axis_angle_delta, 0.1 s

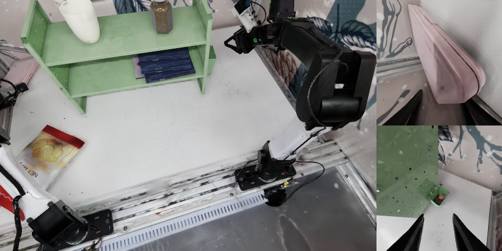R 427 -324 224, 71 43 -55, 51 -86 -1, 50. L 628 586 23, 85 15 -51, -50 -9 -86, 66. Camera -126 7 714, 47 -15 -87, -29 -96 0

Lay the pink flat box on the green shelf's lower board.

right gripper: 5.0
left position: 0.6 -0.2 -0.5; rotation: -0.30 0.95 0.01 1.5; gripper: 6.6
